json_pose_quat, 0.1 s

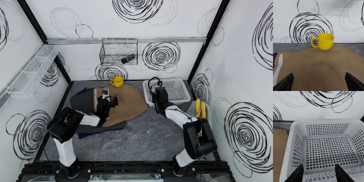R 448 -230 171, 86 -8 -50, -4 -100 7, 54. L 467 135 128, 98 -4 -20, -3 -100 3, 90. Camera -124 -61 881, 65 -1 -76, -2 -100 0
{"right": {"position": [0.448, -0.230, 0.171], "rotation": [0.043, 0.867, -0.001, 0.496], "gripper": 0.054}, "left": {"position": [0.467, 0.135, 0.128], "rotation": [0.022, 0.776, -0.003, 0.630], "gripper": 0.090}}

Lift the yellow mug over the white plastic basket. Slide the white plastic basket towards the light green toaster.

{"right": {"position": [0.467, -0.187, 0.150], "rotation": [0.081, 0.925, 0.032, 0.370]}, "left": {"position": [0.522, 0.099, 0.105], "rotation": [-0.038, 0.806, 0.051, 0.588]}}
